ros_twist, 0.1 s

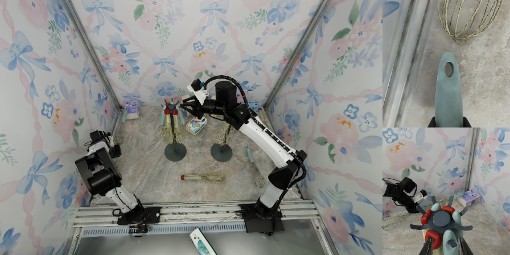R 356 76 432, 38 90 -23, 92 -40 -2, 25. L 330 493 47, 37 10 -92, 29 -96 1, 24. Camera -130 79 913, 60 -5 -80, -4 -100 3

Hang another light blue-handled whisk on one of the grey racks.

right_twist: {linear: {x: 0.015, y: 0.008, z: -0.024}, angular: {x: -0.07, y: 0.07, z: -0.05}}
right_gripper: {position: 0.026}
left_twist: {linear: {x: -0.013, y: -0.029, z: 0.145}, angular: {x: -0.01, y: -0.08, z: -0.12}}
left_gripper: {position: 0.000}
